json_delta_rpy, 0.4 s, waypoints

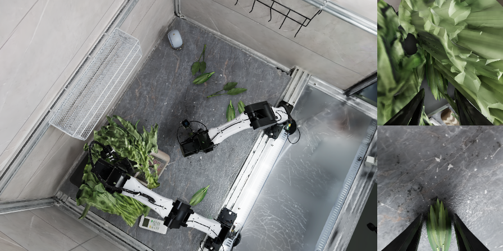R 326 -8 17, 36 -16 -92, -37 -93 2, 56. L 525 283 152, 27 -17 -95, -52 -86 0, 56. Camera 235 199 1312, 11 -19 -98, -86 -50 0

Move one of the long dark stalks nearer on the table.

{"right": {"position": {"x": -0.6, "y": -0.8, "z": -0.1}, "rotation": {"roll": -0.2, "pitch": 0.2, "yaw": 0.0}}, "left": {"position": {"x": 1.1, "y": 0.2, "z": -0.2}, "rotation": {"roll": -0.3, "pitch": 0.2, "yaw": 0.0}, "grip": 0.59}}
